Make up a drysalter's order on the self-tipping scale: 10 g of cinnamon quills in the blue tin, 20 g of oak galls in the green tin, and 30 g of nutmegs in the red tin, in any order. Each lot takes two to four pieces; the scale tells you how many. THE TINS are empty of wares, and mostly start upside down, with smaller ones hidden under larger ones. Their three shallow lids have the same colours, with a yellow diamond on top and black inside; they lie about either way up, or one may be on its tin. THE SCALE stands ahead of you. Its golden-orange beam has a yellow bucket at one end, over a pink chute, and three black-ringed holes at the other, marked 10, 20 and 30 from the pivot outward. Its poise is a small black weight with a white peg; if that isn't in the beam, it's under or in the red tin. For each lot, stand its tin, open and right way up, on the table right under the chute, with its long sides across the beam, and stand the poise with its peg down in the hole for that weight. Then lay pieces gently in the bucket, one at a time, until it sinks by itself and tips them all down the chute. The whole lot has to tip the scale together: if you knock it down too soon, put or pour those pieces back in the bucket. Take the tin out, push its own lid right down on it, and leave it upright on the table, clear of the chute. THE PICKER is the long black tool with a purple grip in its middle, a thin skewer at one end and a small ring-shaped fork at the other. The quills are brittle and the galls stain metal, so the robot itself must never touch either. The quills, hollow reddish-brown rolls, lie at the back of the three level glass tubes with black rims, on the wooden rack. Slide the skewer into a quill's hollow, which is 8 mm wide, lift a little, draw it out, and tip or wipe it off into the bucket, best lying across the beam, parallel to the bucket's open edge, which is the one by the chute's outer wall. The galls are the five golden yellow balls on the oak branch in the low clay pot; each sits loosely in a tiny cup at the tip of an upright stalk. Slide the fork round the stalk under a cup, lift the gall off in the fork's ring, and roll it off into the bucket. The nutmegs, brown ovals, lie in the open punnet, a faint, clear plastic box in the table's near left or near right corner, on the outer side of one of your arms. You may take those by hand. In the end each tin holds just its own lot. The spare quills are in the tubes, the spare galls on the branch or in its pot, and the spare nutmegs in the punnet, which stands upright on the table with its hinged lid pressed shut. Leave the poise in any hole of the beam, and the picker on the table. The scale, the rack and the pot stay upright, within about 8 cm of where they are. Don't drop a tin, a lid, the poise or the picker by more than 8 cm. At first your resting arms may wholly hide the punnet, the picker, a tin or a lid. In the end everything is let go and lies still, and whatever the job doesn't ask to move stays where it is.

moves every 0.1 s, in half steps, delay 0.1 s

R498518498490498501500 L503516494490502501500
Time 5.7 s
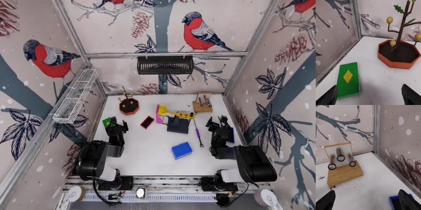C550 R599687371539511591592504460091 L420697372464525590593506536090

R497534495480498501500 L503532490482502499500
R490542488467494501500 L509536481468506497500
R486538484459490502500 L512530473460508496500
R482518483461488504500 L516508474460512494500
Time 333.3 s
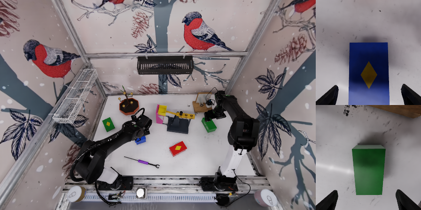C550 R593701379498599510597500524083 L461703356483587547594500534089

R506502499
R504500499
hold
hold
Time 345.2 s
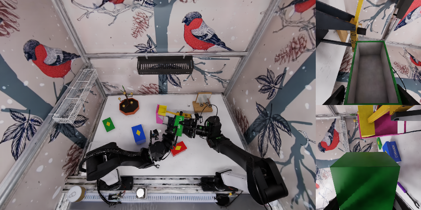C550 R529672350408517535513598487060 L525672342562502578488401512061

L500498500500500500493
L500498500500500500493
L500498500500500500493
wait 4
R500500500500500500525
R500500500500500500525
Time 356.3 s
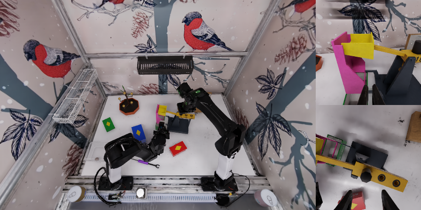C550 R537671377494594533598500520040 L505689365517507598598500483005

R495500507504500503500 L499504504
R494500513 L499504508500500502500
R493516523508500503500 L502506525499502504500
R491532533508500503500 L508506540
R493548531506500503500 L513510552
R496558528 L514522559495504505500
R501550518500500500500 L513530552493504509500
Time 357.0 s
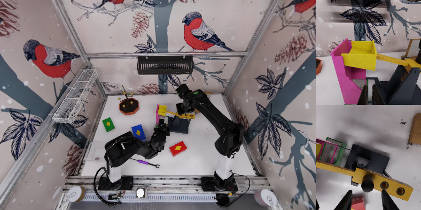C550 R535677379493594534598500520040 L506686372516504599599498484005

R504538511498500500500 L512530544493504509500
R504518511 L510522530493504509500
R505512507 L508518517493504509500
R505510507 L504512513495502507500
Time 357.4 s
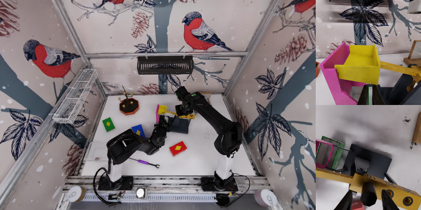C550 R535680380494594533598499520040 L506686376516505599599499485005

R505510505 L505504509497502504500
R505510505 L503504508
R505510505 L503504508
R505510505 L503504508
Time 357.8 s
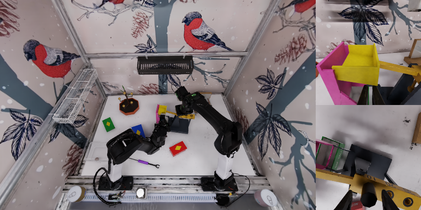C550 R535681380494594534598500519040 L506686376515506599599500485005

R504506503 L503504508
L503504508
L503504508
L503504507
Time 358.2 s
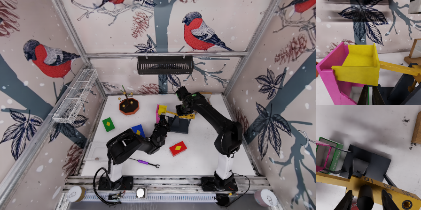C550 R536681381494594534598500519040 L506686377515507599599500484005

L503502505
L504502503
hold
hold
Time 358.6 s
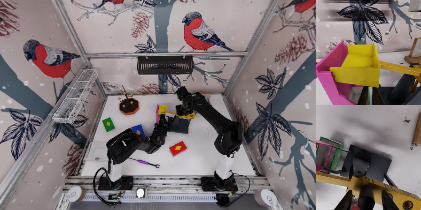C550 R536682380493594533598500520040 L506686377516507598599501484005

hold
R500500500500500498472
R500500500500500498472
R500500500500500498484
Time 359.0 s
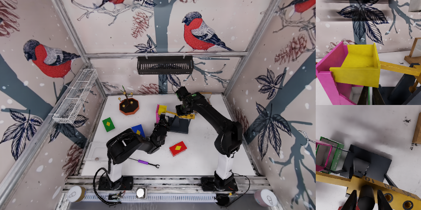C550 R536682380493594533598500520021 L506687377516507598599501484005

R500500500500500498492
R502500500500500498492
R502500500500500500492
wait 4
R503500494498500498490
R505498491496500497490
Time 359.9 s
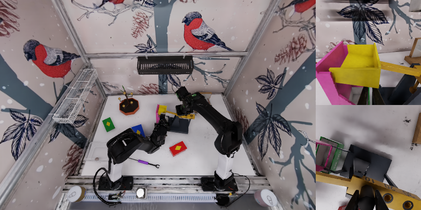C550 R536682380493594533598500520021 L506687378516507598599500484005

R506486489494500497490
R508474489495500495490
R505462493
R505456497500500498490
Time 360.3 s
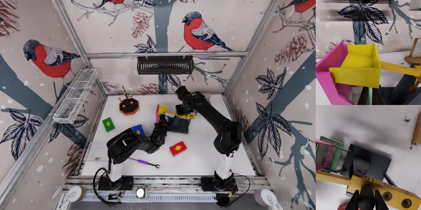C550 R536679380494595532598499520021 L506687378516507598599500484005

R504464499
R502478500502500500490
R502488500
R502492500
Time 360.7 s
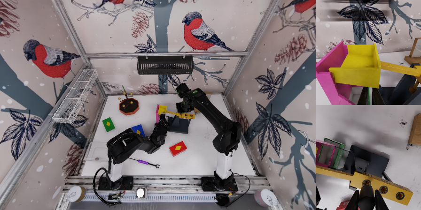C550 R536676381494594533598499520021 L506687378516507598599500484005

R500492502
R500492502
R500492502
R500490502
R500490502
R500494500
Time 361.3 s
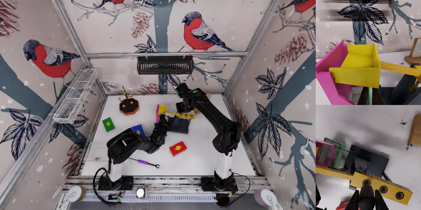C550 R536675381494594533598499520021 L506687378516507598599500484005

hold
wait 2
R505502493496500499490 L501496496
R510504487492498497490 L501496490
R527506482487498494490 L494496473500498498500
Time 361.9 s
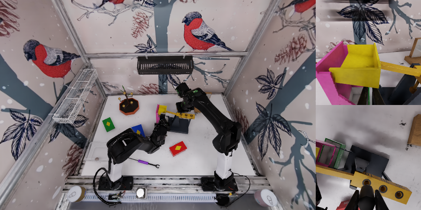C550 R536675380494595532598499520021 L506687378516507598599500484005

R541504480481496493490 L487498454501496496500
R548506491481498493490 L484502433
R545508498482500495490 L477506426498496500500
R524518500488500498490 L474504446498494502500
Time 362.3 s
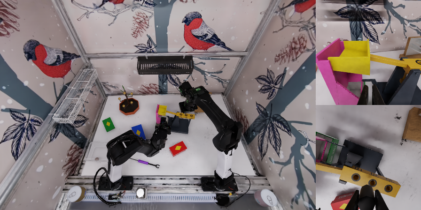C550 R543675380499596526598496520021 L508687369520506598598500480005

R508522499494500501490 L473504466498492502500
R499518496 L474504482498490502500
R497516493495498503490 L475508490497490504500
R495504495 L475508492495492503500
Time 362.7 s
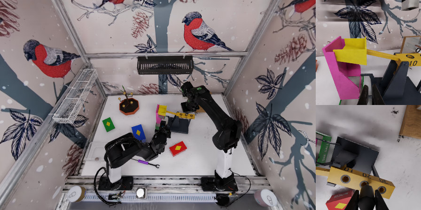C550 R545678380500597523598495519021 L508687366521505598598499479005

R492500497 L475508492495492503500
R494500497 L475508492495492505500
R494500497 L477510493495492505500
R494500497 L481510495495492505500
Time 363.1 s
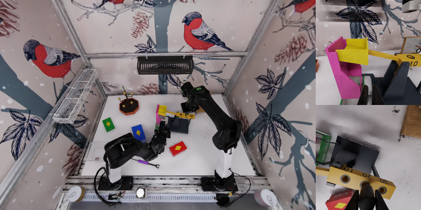C550 R545678380500597523598495520021 L507686366519506598598499481005

R494500497 L488510496497494504500
R496496499 L492510497
R498494500 L496506497
R500494500
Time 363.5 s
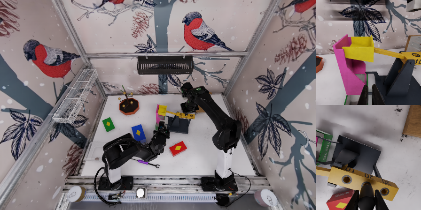C550 R544678379499598522598497520021 L505687365517507598599500483005

R500494500
R502494500
R502494498
R502494498
R502496498
hold
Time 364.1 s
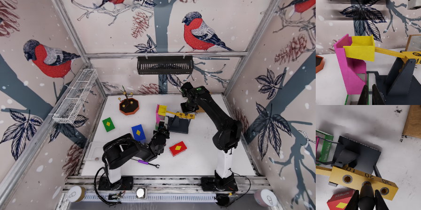C550 R544677379498597523598497520021 L505687365516507598599500484005

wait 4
R500502502
R497502504
R497506506502500500490
R497510508
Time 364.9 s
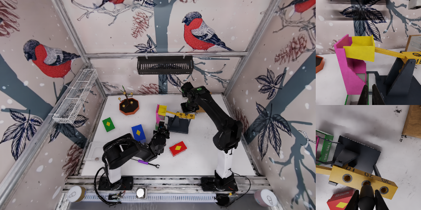C550 R545678379498597523598497520021 L505687365516507598599500484005

R497514506
R497514506
R497514506
R497512506
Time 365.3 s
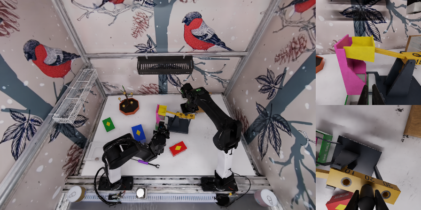C550 R544681380498598522598497520021 L505687365516507598599500484005

R497504504
R499502504502500500490
hold
hold
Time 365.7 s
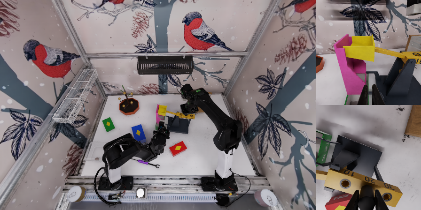C550 R544681379498597522598497521021 L505687365516507598599500484005

hold
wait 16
R500500502500502500520 L504502499498506502500
R500500502500502500520 L508506497497510504500
R500502498498502500515 L510516485492524511500
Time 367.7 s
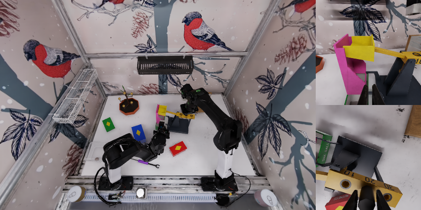C550 R544681381497597524598498520039 L505688365518507598598500482005

R506506487492500497500 L508526473487538518500
R510498475489500494500 L497530453482558526533
R511486465487500494500 L489522440478572525533
R513460466490500497500 L479520434478576523518
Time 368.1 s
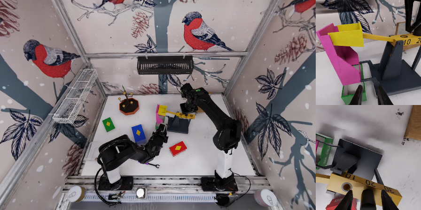C550 R544680381497597524598498520039 L504693359538519591591508460037

R513438469494498497500 L480526428478578523500
R525438469506494501500 L481536422478580523500
R538450463514492504500 L478542416478580525500
R561478440516490504500 L475542407478582523500
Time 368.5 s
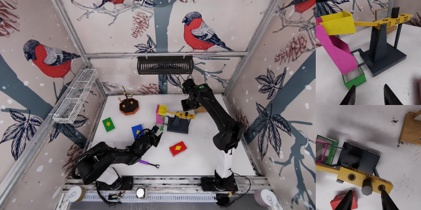C550 R546672380496596528598498522039 L497696351562532572573510432037

R568474435525488508500 L475542397480584523500
R574474426531486511500 L470544386480584523500
R574480420534482513500 L465544380481586521500
R580494409532480513500 L459542377483582518500
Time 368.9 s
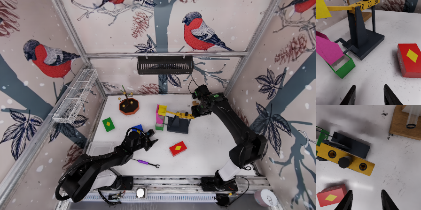C550 R561670367493592538597498524039 L490700340578544545545510411037

R585502399532480513500 L455536378486580512500
R574506406529484510500 L460522389489572506500
R563508416527488510500 L464506400494566501500
R537510441517490507500 L468496412498558498500
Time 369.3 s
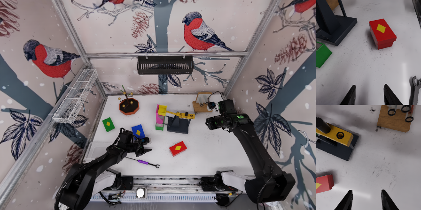C550 R578671351489585552597498524039 L482706328583553517516506401037

R525514455511494506500 L470496417498552498500
R504512474505494505500 L471502421496548497500
R495512481501496506500 L473500423497546495500
R490508488499496506500 L472498429495544493500
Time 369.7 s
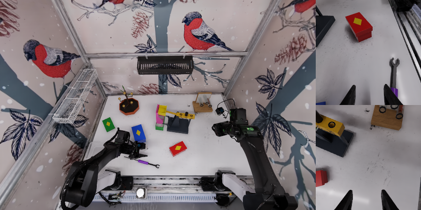C550 R583672347489582556597497523039 L476708319583556498494506400037

R490508488499496506500 L474494431495542493500
R488508488499496506500 L476492440493536491500
R488508488499496504500 L480490446491532491500
R488508488499496504500 L487488466489518490500
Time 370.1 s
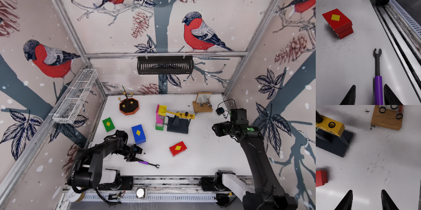C550 R583672347489582556597498523039 L472711313581555482476504403037

R488508488497496504500 L493486481489508492500
R491506491 L498484488491502495500
R493504493 L499484490490498497500
R495504493 L499482490490498497500
